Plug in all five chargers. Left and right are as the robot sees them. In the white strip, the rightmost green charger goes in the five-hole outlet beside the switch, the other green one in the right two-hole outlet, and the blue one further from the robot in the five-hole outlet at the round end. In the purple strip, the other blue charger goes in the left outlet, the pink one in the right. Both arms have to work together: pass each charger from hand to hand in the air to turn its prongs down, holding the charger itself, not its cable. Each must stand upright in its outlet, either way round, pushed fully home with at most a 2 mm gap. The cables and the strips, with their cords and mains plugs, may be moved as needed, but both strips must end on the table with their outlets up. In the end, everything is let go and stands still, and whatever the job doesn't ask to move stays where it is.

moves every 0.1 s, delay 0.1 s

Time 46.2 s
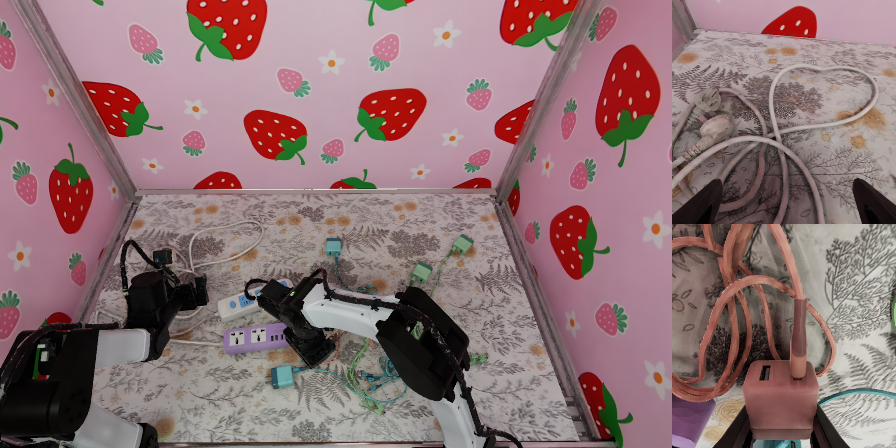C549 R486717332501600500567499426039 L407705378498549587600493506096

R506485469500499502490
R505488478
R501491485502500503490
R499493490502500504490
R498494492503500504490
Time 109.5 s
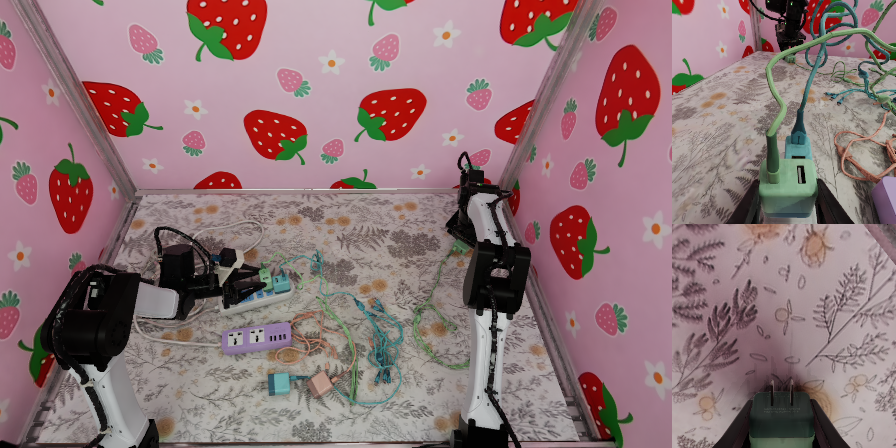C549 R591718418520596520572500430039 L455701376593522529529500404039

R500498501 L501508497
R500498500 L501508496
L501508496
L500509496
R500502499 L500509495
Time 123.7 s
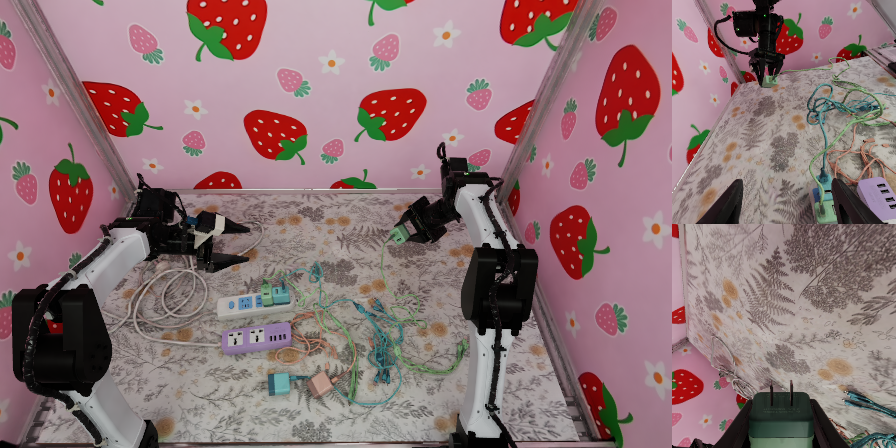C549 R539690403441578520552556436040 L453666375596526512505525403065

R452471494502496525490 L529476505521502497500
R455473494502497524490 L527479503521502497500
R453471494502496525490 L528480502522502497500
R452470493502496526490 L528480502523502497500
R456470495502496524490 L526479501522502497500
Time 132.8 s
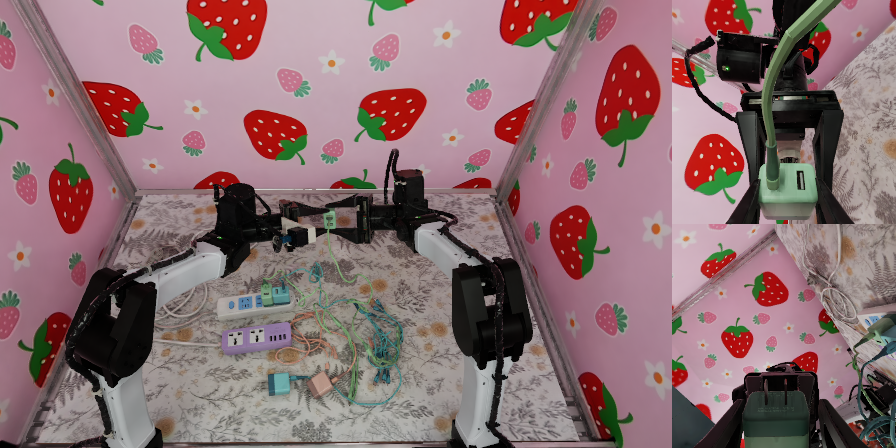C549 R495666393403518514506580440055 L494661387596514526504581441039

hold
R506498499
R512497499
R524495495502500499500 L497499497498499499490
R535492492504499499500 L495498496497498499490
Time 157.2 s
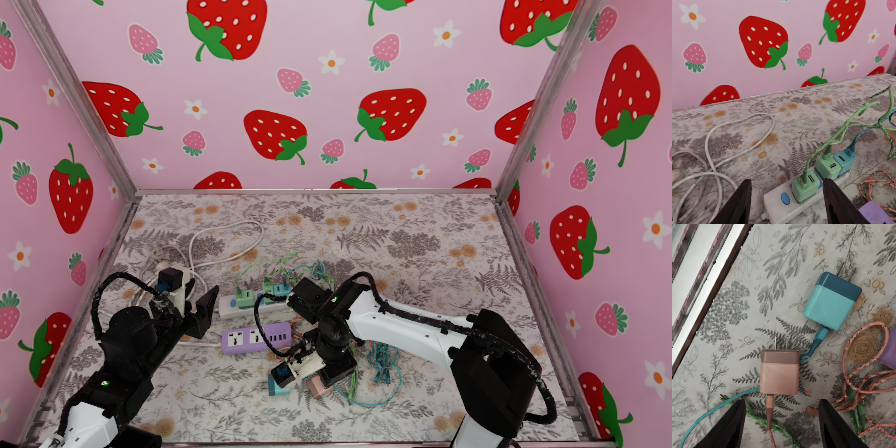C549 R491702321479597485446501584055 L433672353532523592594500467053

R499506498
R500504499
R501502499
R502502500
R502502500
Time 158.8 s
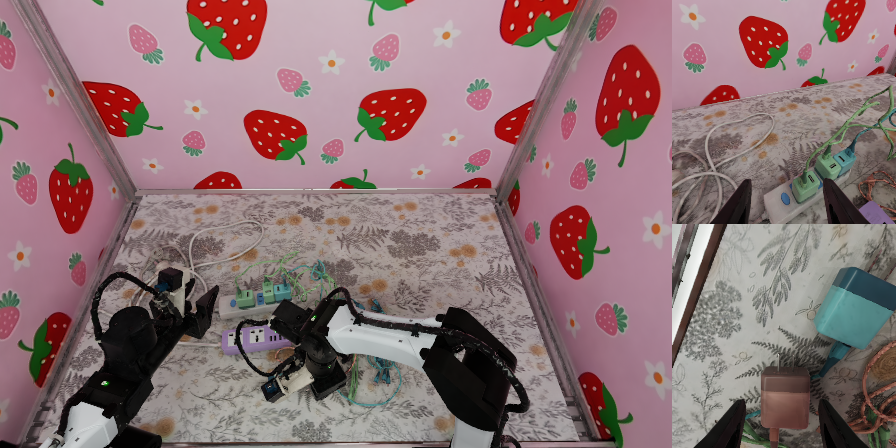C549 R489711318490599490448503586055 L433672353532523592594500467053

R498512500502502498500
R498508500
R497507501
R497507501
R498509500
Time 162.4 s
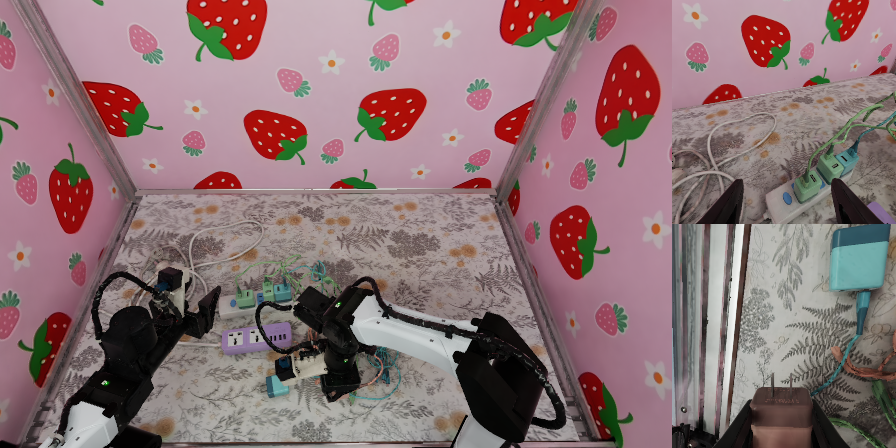C549 R497703313482595473483524595039 L432672353531524592595500468065

R518479482478520503490
R517477482478520504490 L505499496502503501500
R517477483477520505490 L510499492503505502500
R516477483477520505490 L522500482507510505500
R515477483478520505490 L531502474509514508500
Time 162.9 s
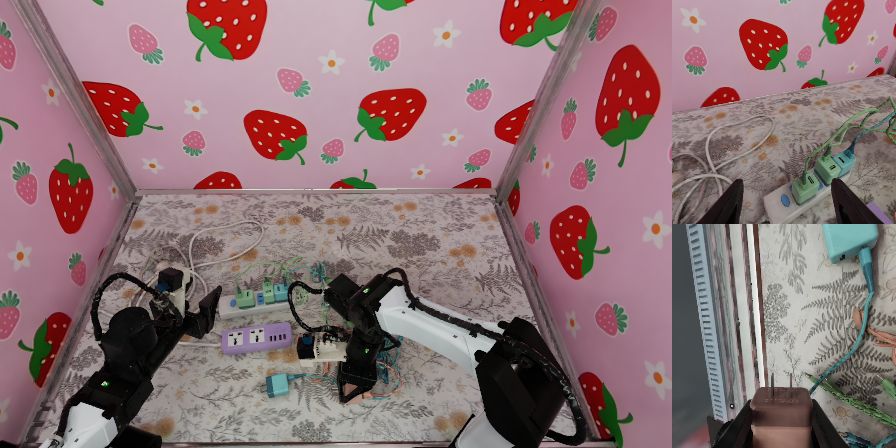C549 R504698311471587459506544590039 L434671352534521592594501465065

R510480484482515504490 L524508479506511508500
R509480484483514504490 L522511479506510510500
R509479485482515504490 L524512478507510511500
R510481486484514504490 L523515478506510511500
R509480487483515504490 L525513477508511511500
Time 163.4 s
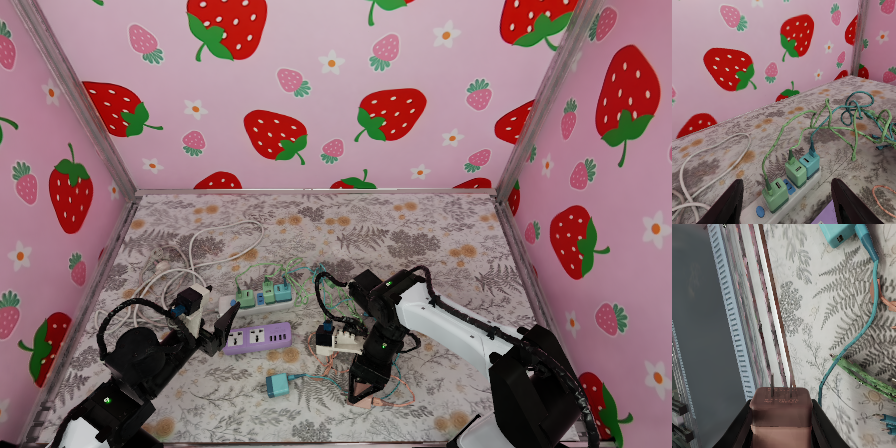C549 R509694309460578452521559578039 L447669343549514586585513449065

R508480486482515504490 L524510477510510511500
R507482488483513504490 L521511480508509510500
R504482489483514504490 L524511478509510511500
R501482490482515504490 L525510478510510512500
R500483491484514504490 L522511480509509511500
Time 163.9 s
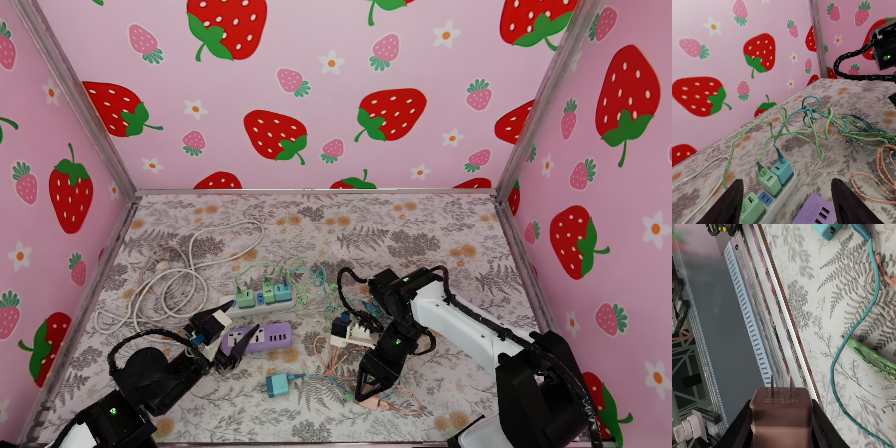C549 R512691308450570449532569565039 L458668333562509578573528438065

R499483493483516505490 L524512479509510512500
R498483494482517505490 L525512479510510512500
R497484494483515505490 L522511481509509510500
R496483495483515505490 L525511478510511511500
R496483496482516505490 L526509477511511511500
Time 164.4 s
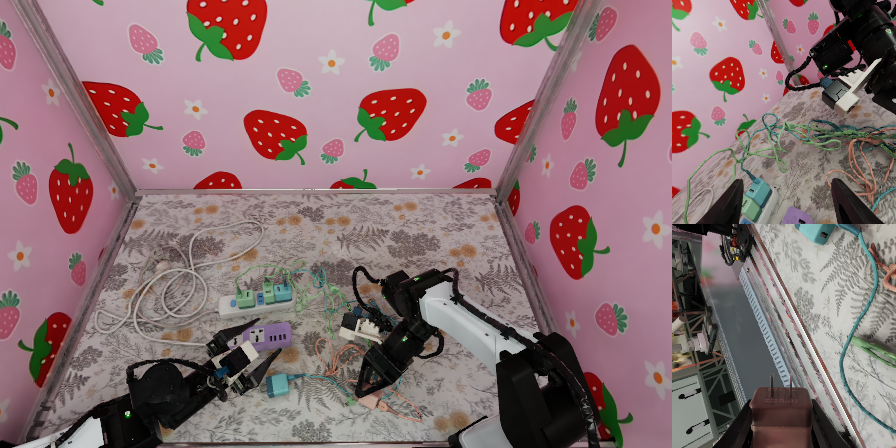C549 R512690308440562449540578547039 L469669324574508567558543431065

R497484497484515505490 L522508480510510510500
R496484498483516505490 L525507478511512510500
R495483499483517505490 L527502477512512509500
R496484499485516505490 L524498479511511506500
R495484501486517506490 L528494476512513506500
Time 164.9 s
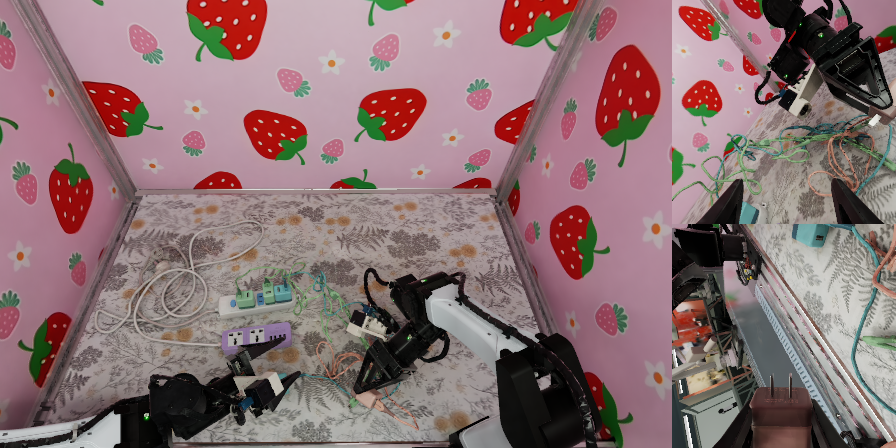C549 R512688308431553451546585526039 L480673315583512555539558429065

R495483502486517506490 L527496477512512507500
R495484503487515506490 L526494478511512505500
R495484504486516507490 L524496478510512505500
R495485504486516507490 L519498482509510505500
R495485504487516507490 L518498482507510505500
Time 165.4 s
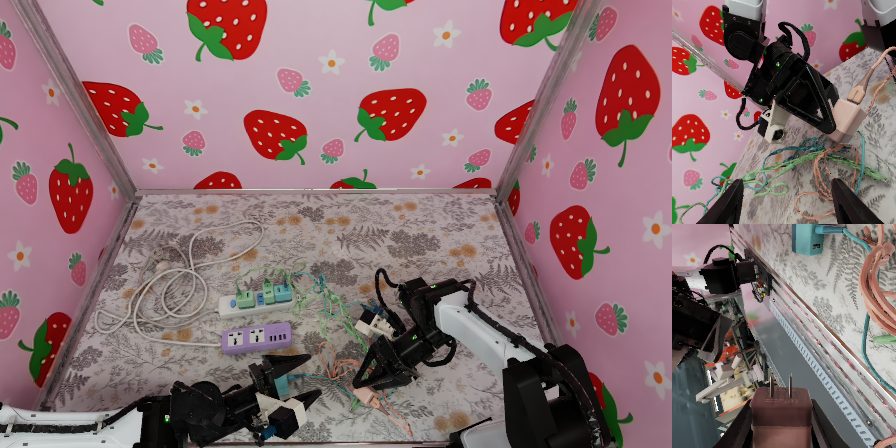C549 R511686309422545457548588505039 L490672308588514545523570432065

R494483505486517507490 L513499485505508503500
R494483507484520507490 L508501489504506503500
R495483508482522507490 L504503492502505502500
R495482509481522508490 L503503494501504502500
R494481511481522508490 L502502495501504501500
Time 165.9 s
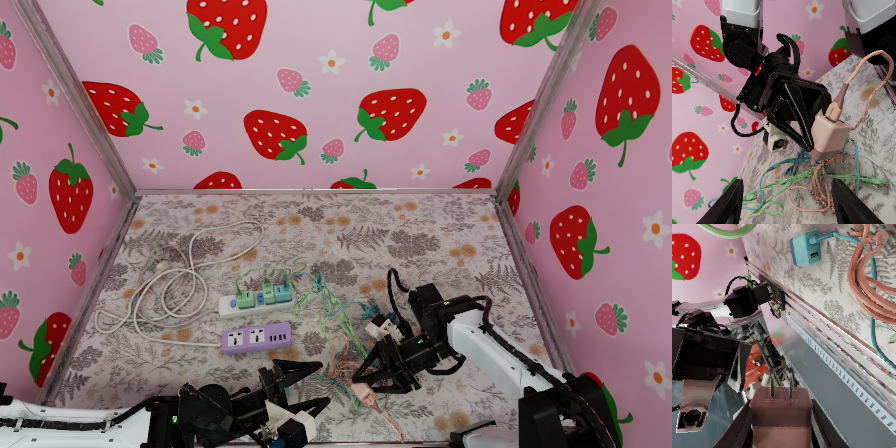C549 R511685309413538469545587481039 L494671305590514540517574435065

R494481512481522509490 L502503495501503501500
R494481512481522509490 L501503496500503501500
R494480513481522509490 L501503497
R494480514482520509490 L500503497
R495479515483519508490 L500503498
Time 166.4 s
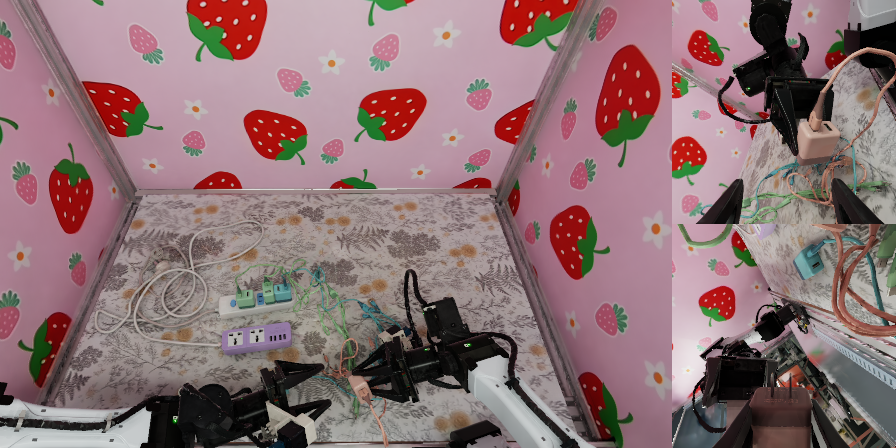C549 R510683310405530488532581450039 L494671304591514538515574435065

R495482514487515507490 L499503500
R496484512490512505490 L499503500
R497488509495508504490 L499503500
R498488507499505503490 L499503500
R498490505502502503490 L499503501
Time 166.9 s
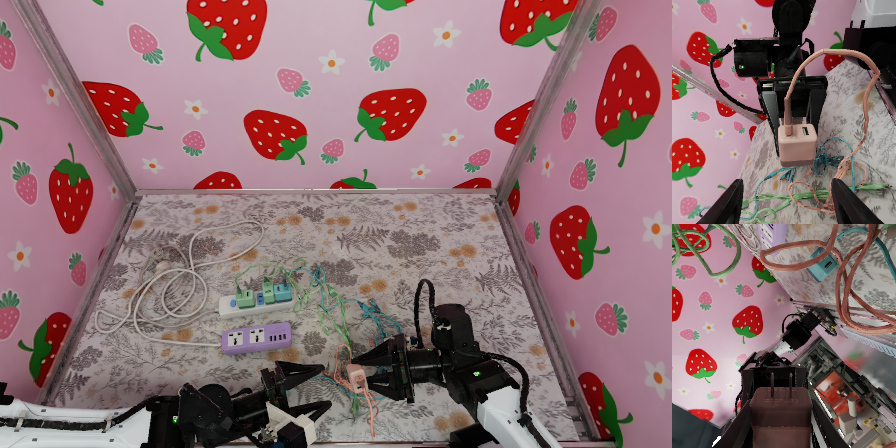C549 R509680313403524500518571432039 L495671303592514537515574435065

R499491504504501502490 L499503500
R499492503505500502490 L499503500
R499492502506499502490 L499502500
R499492502505499502490 L499502500
R499493501505499502490 L499502501
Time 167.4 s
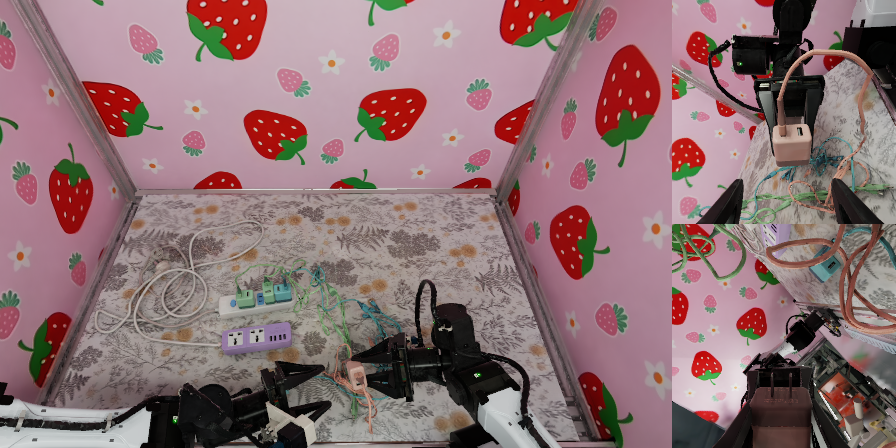C549 R509679314403524501517571431039 L495672303592515537515574435065

R499494501504499502490 L499502501
R500495500503499501490
R500498500
hold
hold
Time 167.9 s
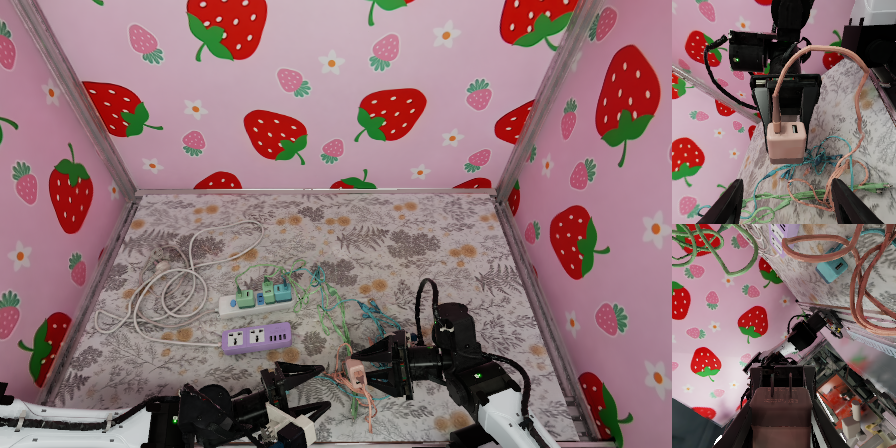C549 R509678314403523502516574434039 L494672303592515537514574434065

hold
hold
hold
hold
hold
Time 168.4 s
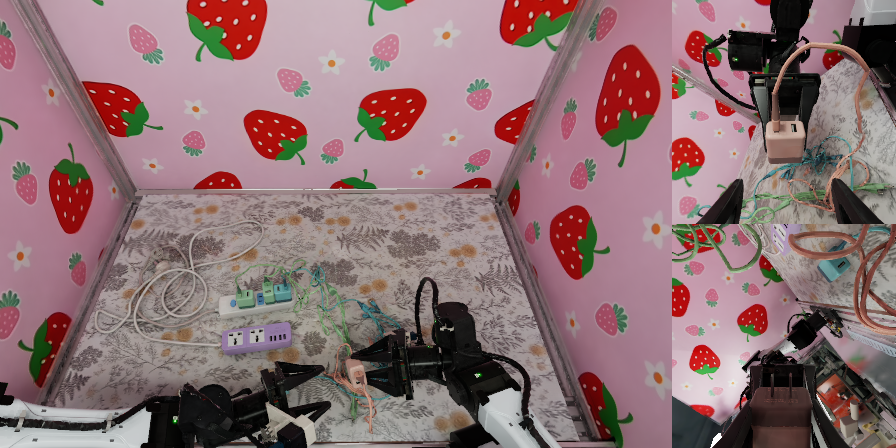C549 R509678314402522501516574435039 L494672303592515537514574434065

hold
hold
hold
hold
hold
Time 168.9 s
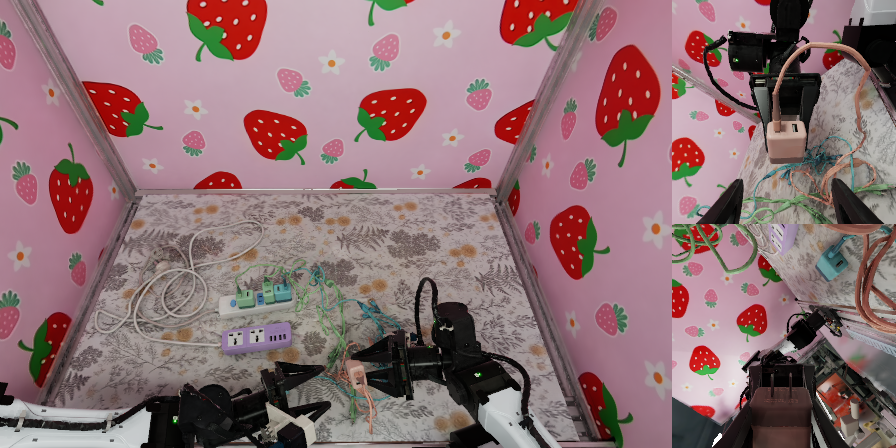C549 R509678314403522501516574435039 L494672303592515537514574434065

hold
hold
hold
L508499502
L516499504
L523498507
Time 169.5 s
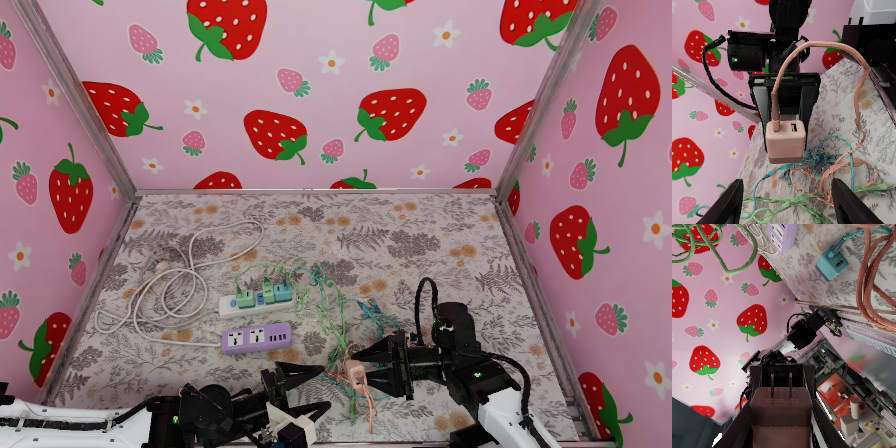C549 R509678314403522501516574435039 L495673303591516537513574434065

L526491507501500497500
L524483508502500494500
L520482507502500493500
L516482507502500494500
L514484506502501494500
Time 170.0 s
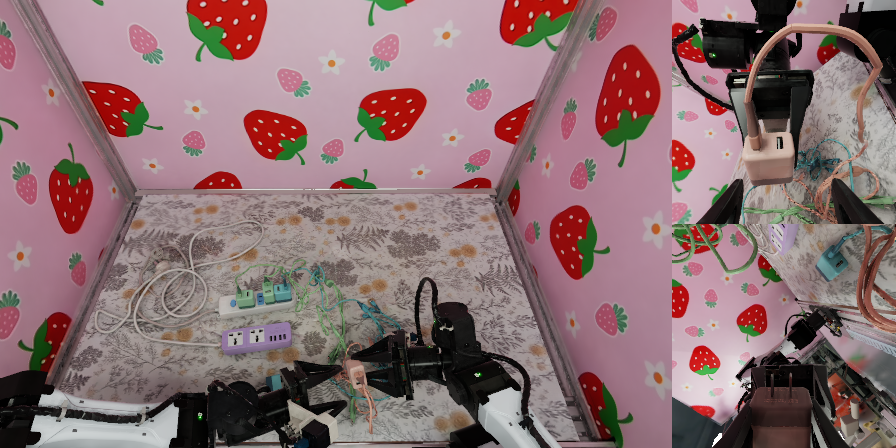C549 R509678314403522501516574435039 L502676305591520537511574434065

L514485506502501495500
L514487506502501496500
L514488506502500496500
L512487505502500496500
L510488504502500496500
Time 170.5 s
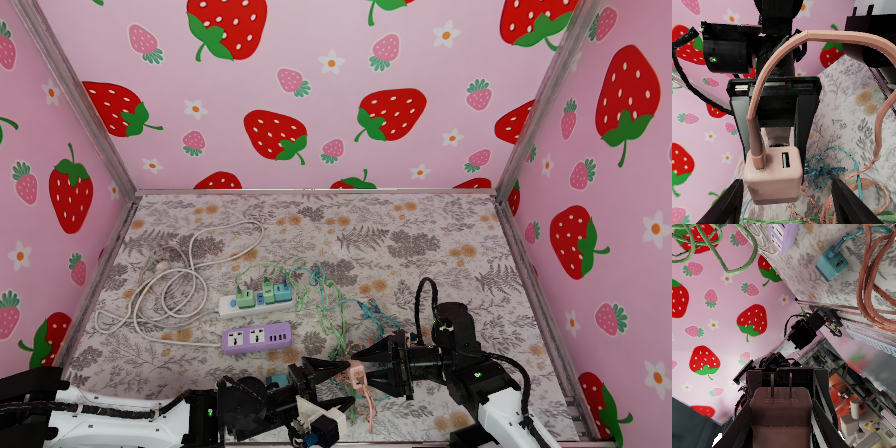C549 R509678314403522501516574435039 L506676307591518537512574434065

L507488504502500496500
L506488503502500496500
L506489503502500497500
L506489503502500497500
L505491503
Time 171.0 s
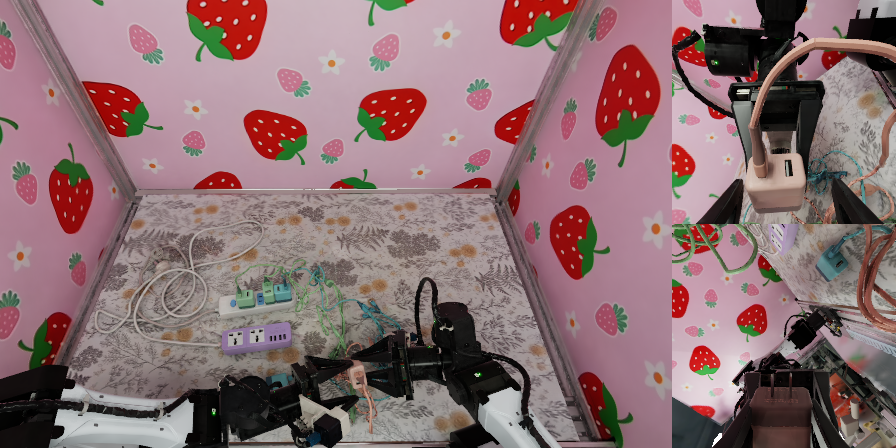C549 R509678314403522501516574435039 L507675307591517537513574434065

L502494502
L501498501
hold
hold
L500500500499500500460
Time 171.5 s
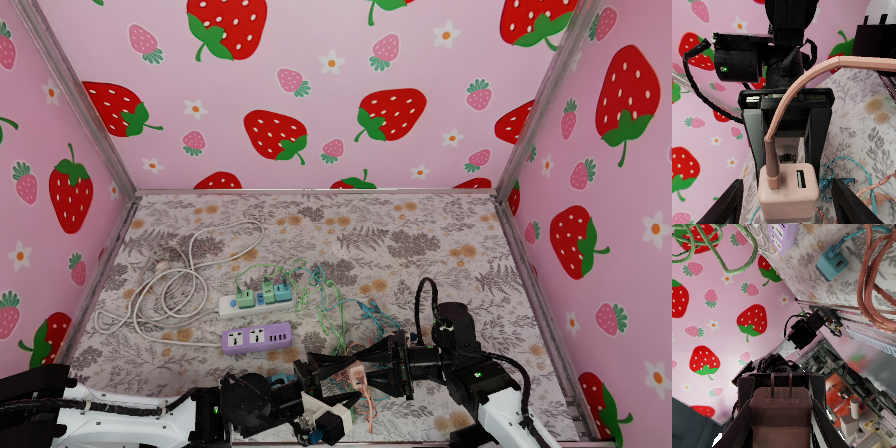C549 R509678314403522501516574435039 L508673308592515537514575435065

L500500500499500500460
L500500500499500500460
L500500500499500500461
L500500500499500500461
L500500500499500500461
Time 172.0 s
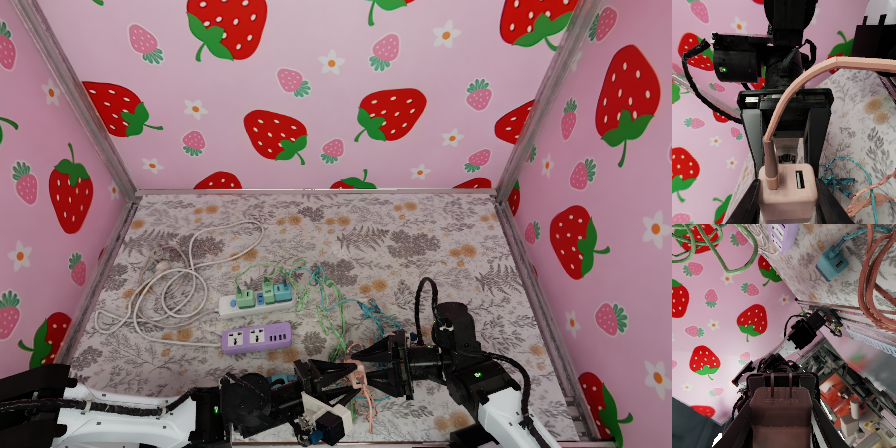C549 R509678314403522501516574435039 L508673307592515537514575435039

hold
hold
hold
hold
hold
hold
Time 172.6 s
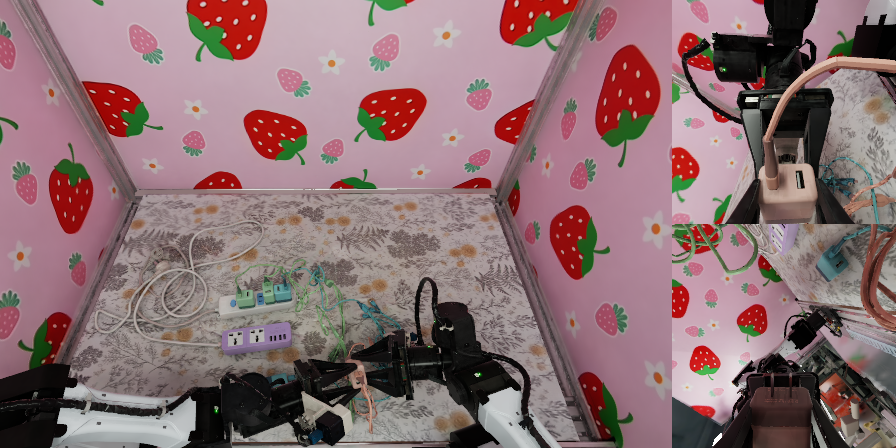C549 R509678314403522501516574434039 L508673308592515537514575435039

hold
hold
hold
hold
hold
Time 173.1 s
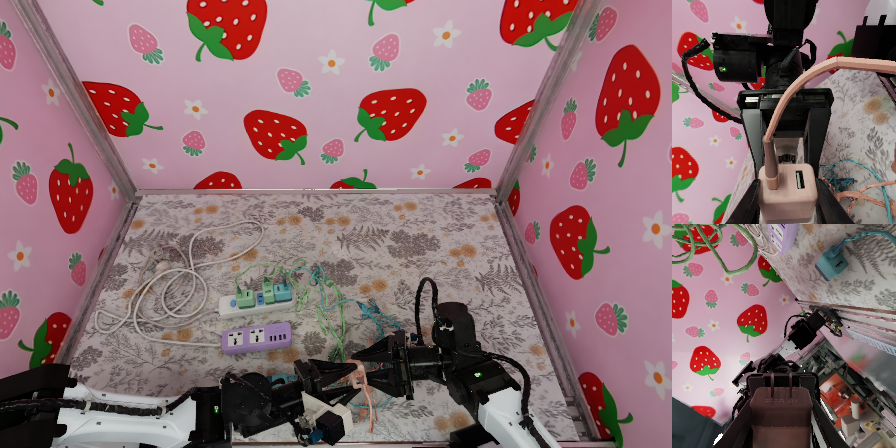C549 R509678314403522501516573434039 L508673308592515537514574435039

hold
hold
R500499500500500500517
R500500500500500500517
R500499500500500500516
hold
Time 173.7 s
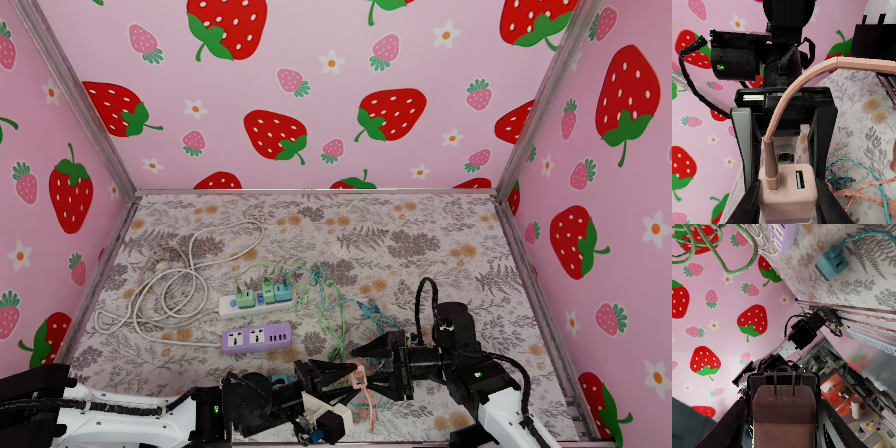C549 R509678314403522501516573434055 L508673308592516536514574434039

L500497500
L499497500
R506499500 L500497500
R513497499 L500497500
R525496498501499500500 L498498501501499498490
R534496494501497499500 L497499502501498498490
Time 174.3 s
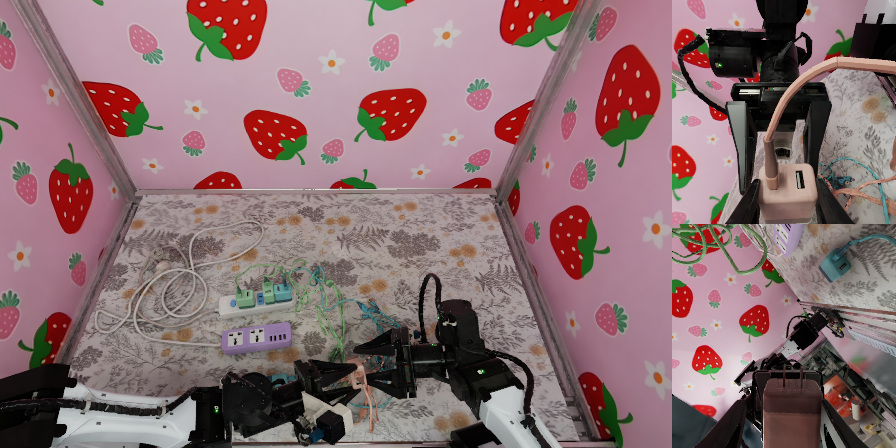C549 R510676315403522502515574435055 L508673308592516537513574434039

R529501489504492496500 L493504505498493496490
R520505479507487494500 L488508509496488493490
R511506473513483492500 L482514513493483491490
R505505475517481491500 L479518515491480490490
R502508477519481489500 L478518517490477488490
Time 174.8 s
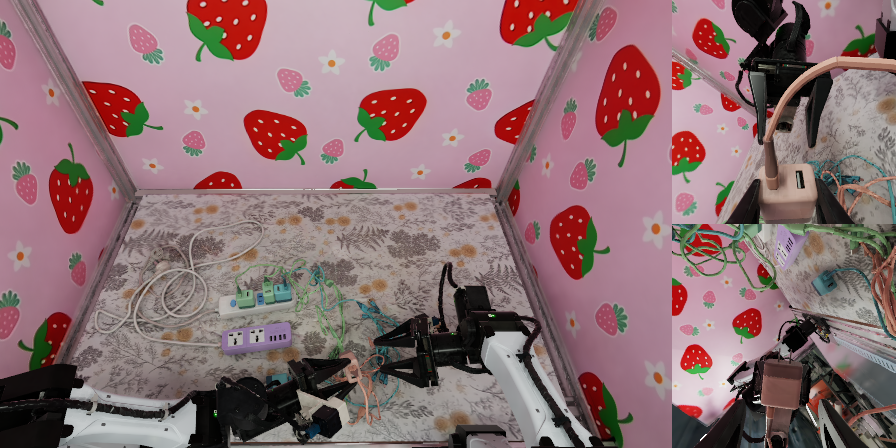C549 R520676319404529500524580444055 L505674310588511545525571434039

R502511482518482488500 L477515519490476486490
R502513485517482487500 L475514520489475485490
R503513488516483487500 L473513520489474484490
R503513490516483487500 L472512520489474484490
R504513490515483487500 L471514519489474485490
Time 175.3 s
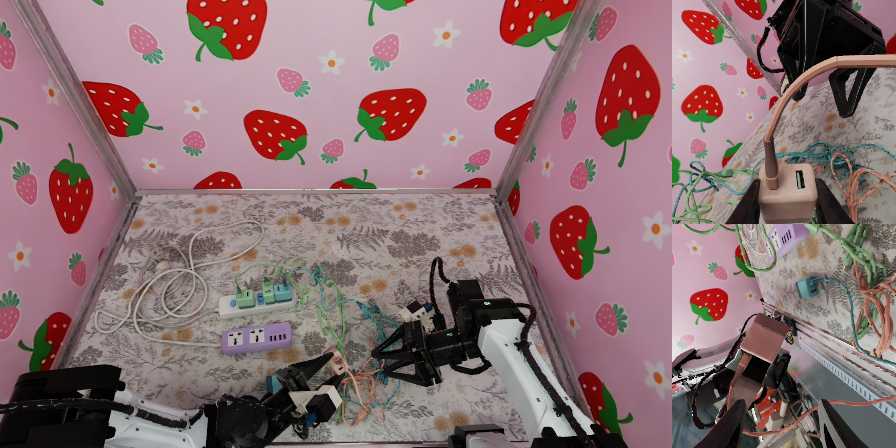C549 R520678316410542491543587475055 L499680316574506567552558437039

R505513491515482487500 L469515520489474485490
R506513491515482487500 L469517518489474486490
R506513492515481487500 L469519518489475486490
R507513491514481487500 L469520517489475487490
R507512492514480488500 L470520517490475487490
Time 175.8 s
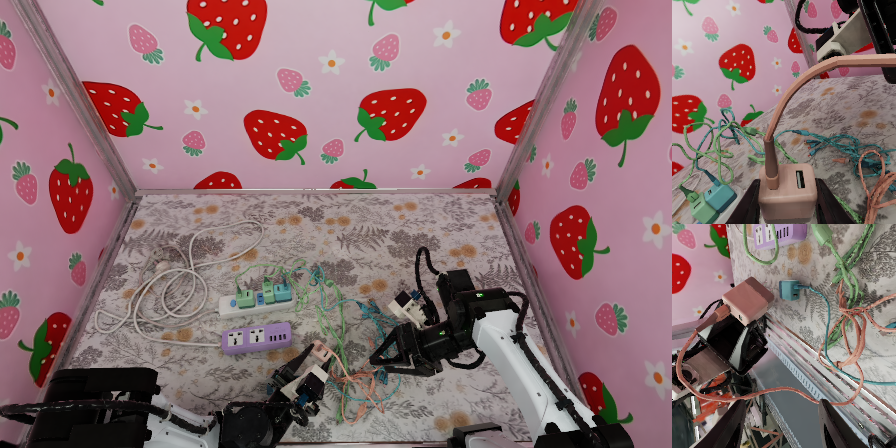C549 R520680317419557485556582508055 L491683323553503585577539450039

R508512493514480488500 L471520516490475487490
R508511493514480488500 L472520516490475487490
R509511493513480488500 L471521516489475488490
R509510493513480488500 L471524515489475491490
R509509494511481489500 L471525514490476494490
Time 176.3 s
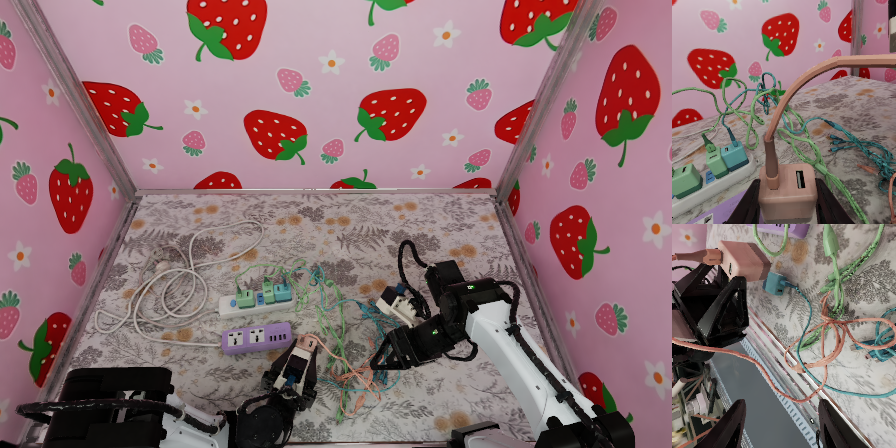C549 R521682318430569483559570540055 L484687328530506595594516470039

R509508493508484490500 L473521511492480496490
R508508493505487491500 L474520509494483499490
R508508492503489492500 L475519507495485501490
R507507491502490493500 L476517506496486502490
R507506491502490493500 L477514505497487502490
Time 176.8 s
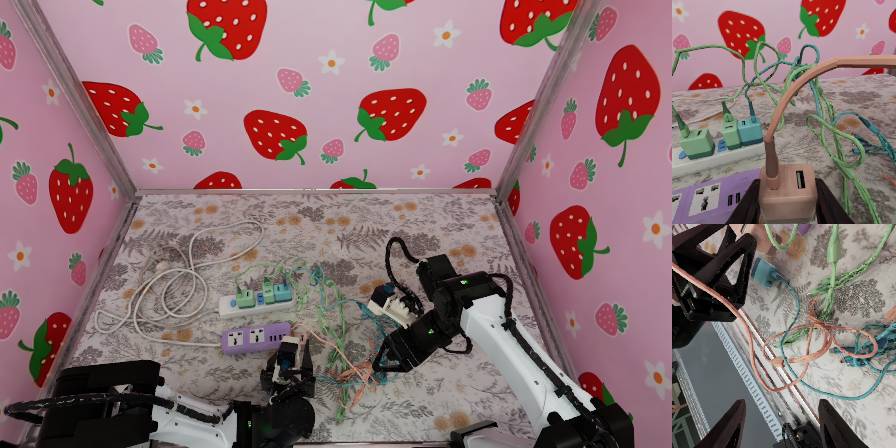C549 R522683320438577483556558559055 L480692332512515598599503487039

R507505491501492494500 L477511505498489502490
R507505491500492494500 L477510505498489503490
R507505491500492493500 L477509505498489503490
R506505491499494494500 L481506503499491504490
R505505490497496495500 L482505501501493505490
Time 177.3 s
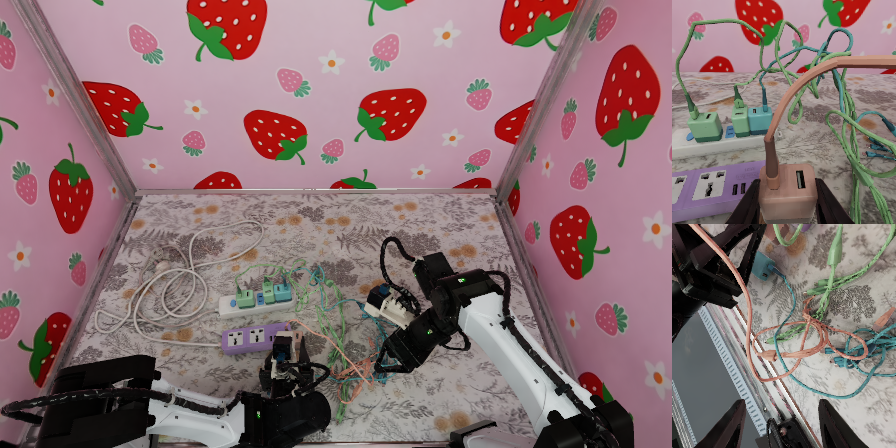C549 R523684320443580483552551568055 L477694334504520598600496497039

R505505490496498496500 L483505500502495507490
R505504490495498496500 L484504500502496508490
R505504490495498496500 L485503500502496508490
R504504491496499497500 L485503500502496508490
R503502493497499498500 L487502500502496507490
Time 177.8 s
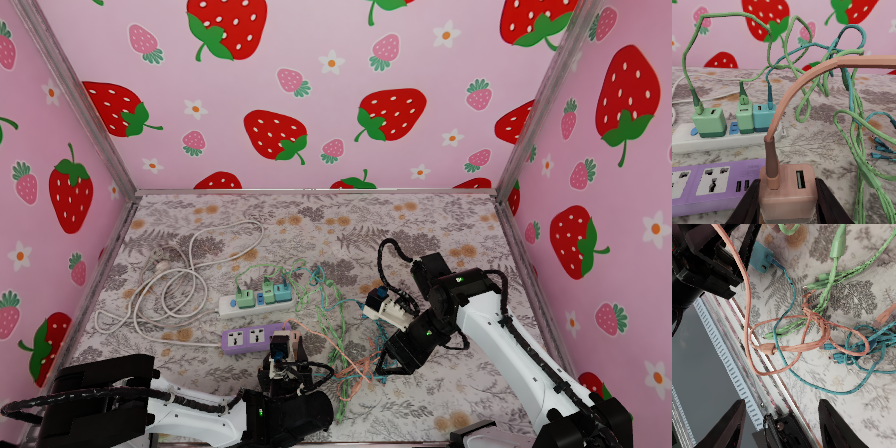C549 R524685319446582481552550569055 L476695334501521598600496499039

R502501496 L490502500502497506490
R501501497 L494502500501498504490
L497502500
L499502500
hold
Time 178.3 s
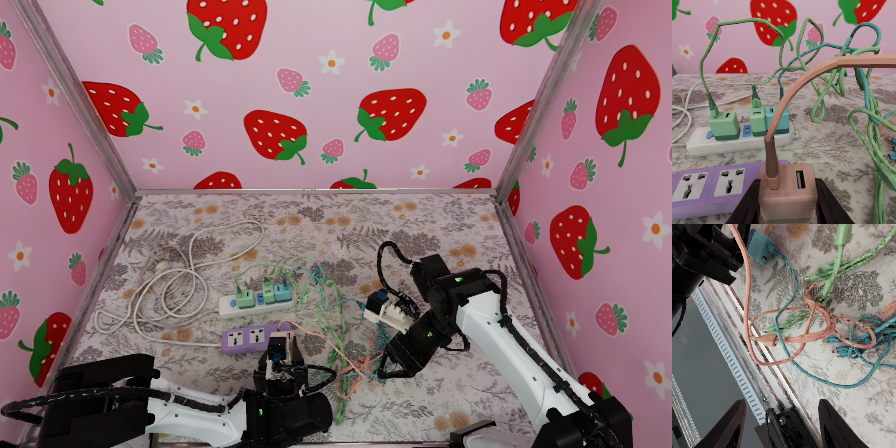C549 R524685318447582479552551569055 L473695334497519598600501503039

hold
hold
hold
hold
hold
hold
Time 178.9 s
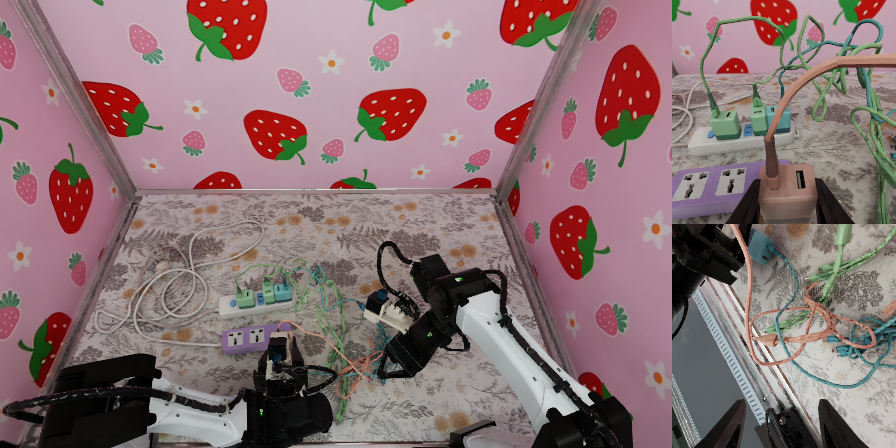C549 R524685318447582479552551569055 L473695334497519598600502503039

hold
R500501501501499500500 L493500503
R501501501503496499500 L486501507500499499490
R501501503506492497500 L473503512500498499490
R502501505508489496500 L466501515499497498490
R502500506509489496500 L470498515499499496490
R503498509511487496500 L477498517499500495490
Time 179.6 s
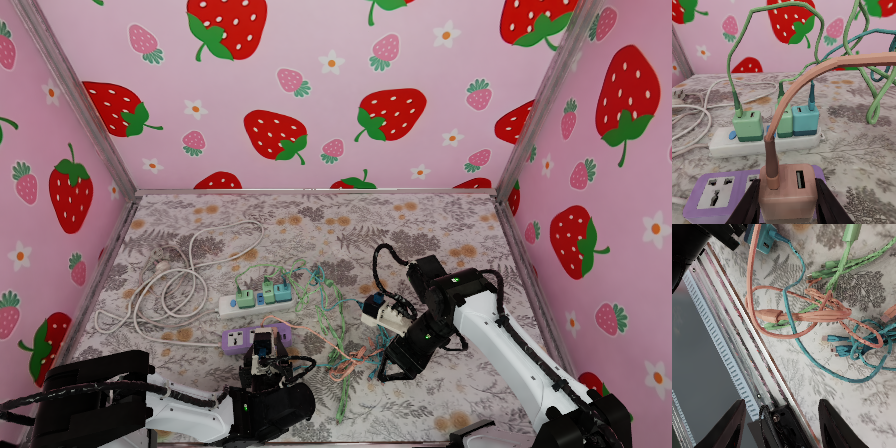C549 R524686317451584478548547574055 L462698338490519598599504509039

R503496510512486496500 L484501517500502495490
R503496510511487496500 L490501516500503496490
R503497510512485495500 L498500513500505496490
R504497510513483494500 L504500511500506496490
R504496512514480493500 L507500506500506497490
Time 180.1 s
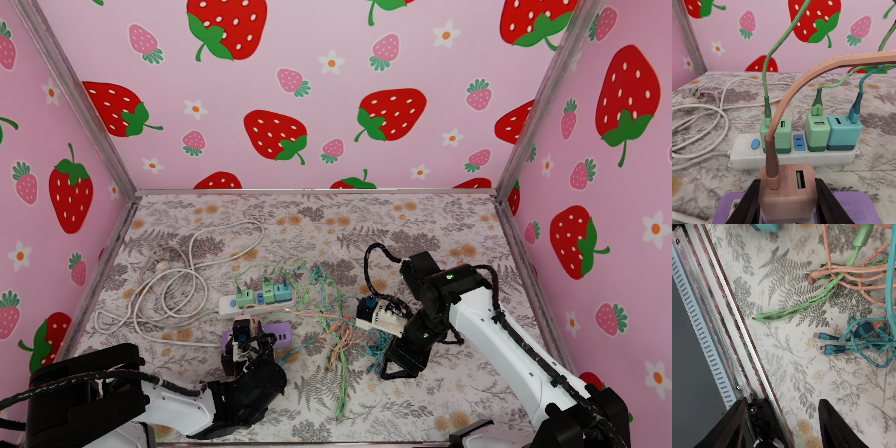C549 R525686319458589481536536586055 L453699345486519597599502514039

R504495513514479492500 L508500503500506498490
R505495513514479492500 L508499500500506498490
R506495512514479492500 L506500499499505498490
R506495511513479491500 L505501499499504499490
R505495512513478491500 L505501499499504499490
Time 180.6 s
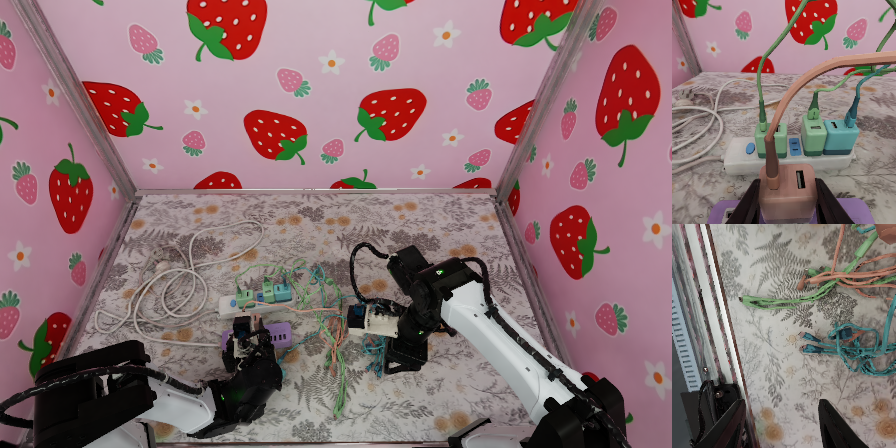C549 R525685323470594486515519597055 L453699346488519597599501512039

R505494512512479491500 L504501499499504499490
R506494512512480491500 L503500499500503499490
R505494511510484493500 L502499500
R504495509508487494500 L502498500
R504496507505492496500 L501498500
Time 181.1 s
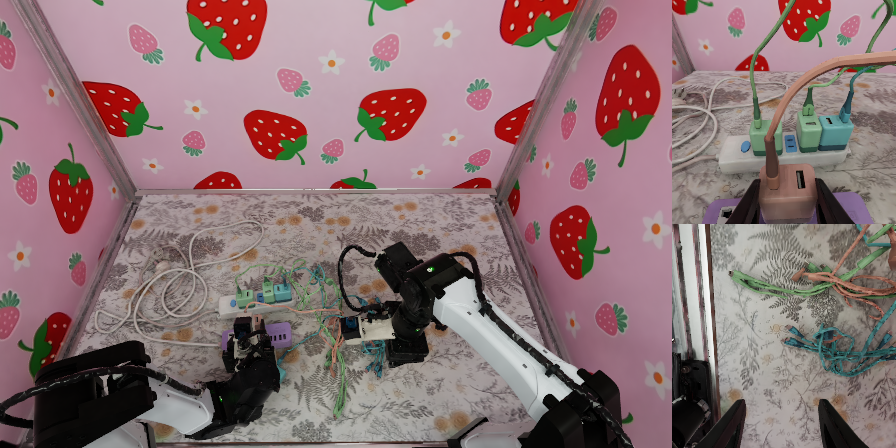C549 R526684326481598493491505599055 L454699346491520598600501509039

R503496505503495497500
R502496504502498498500
R501495503
R501495503
R501495503
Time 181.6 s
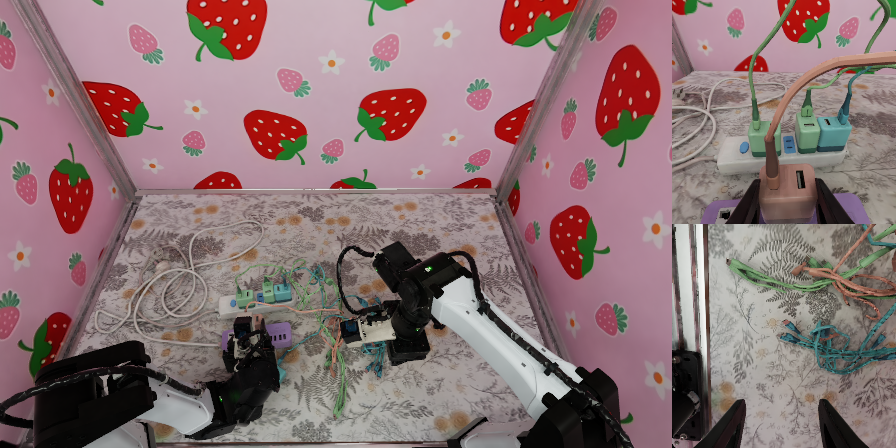C549 R526684327484599495486503599055 L454699346492520598600500508039

R501497502
hold
hold
hold
hold
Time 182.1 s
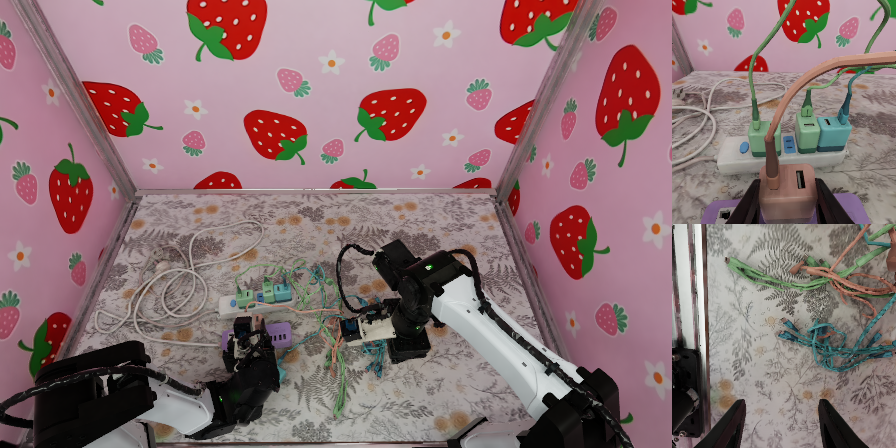C549 R526683327485599496486502599055 L454699346492519598600500508039

hold
L498500502
L497499503
L498500503
L498501503
L500502502
L500504502
L500506501
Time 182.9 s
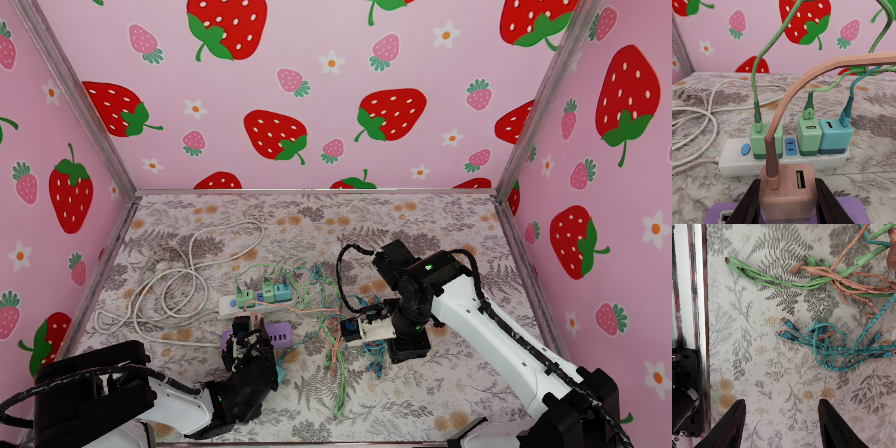C549 R526683327485599496486502599055 L454698346491519598600500509039

L500508501
L499509501
L499509501
L500509501
L500509502
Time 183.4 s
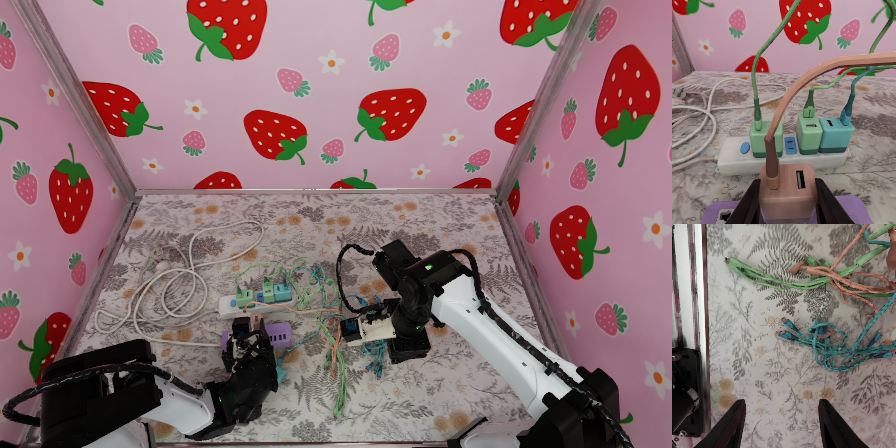C549 R526683327485599496486502599055 L454699346491519598600499509039

L500509502
L500508501
L499507501
L499506501
L500505501
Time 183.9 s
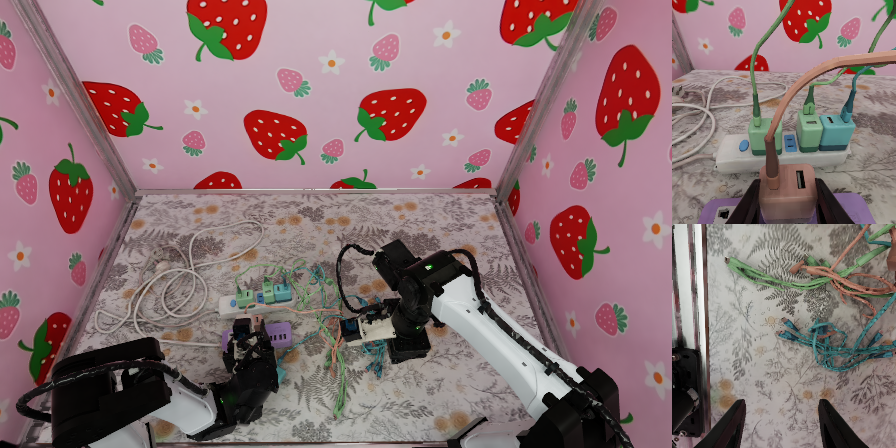C549 R526683327485599496486502599055 L454701346491518598600499509039

L500505501
L500505501
L500505501
L500503501
hold
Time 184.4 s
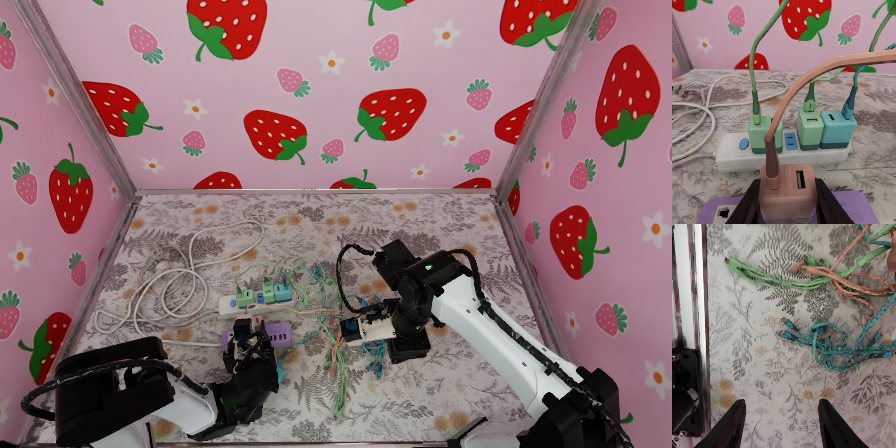C549 R526683327485599496486502599055 L454702347492519598600500509039

hold
L500502500
L499503500
L499504500499500501490
L499505499
L498509498498501503490
